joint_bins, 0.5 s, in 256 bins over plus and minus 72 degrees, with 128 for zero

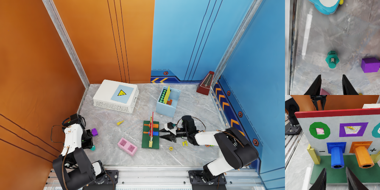R joints 22 90 24 28 -59 -32, 223 -57 93, 6 95 -31, 100 -7 -1, 36. L joints 27 73 47 -66 0 -83, 160 390 81, -1 -1 -100, 94 35 -2, 38. Camera -127 61 900, 64 0 -77, 0 -100 0

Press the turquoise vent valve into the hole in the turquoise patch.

129 115 148 97 119 128 127 130 130 118 141 128 135 102
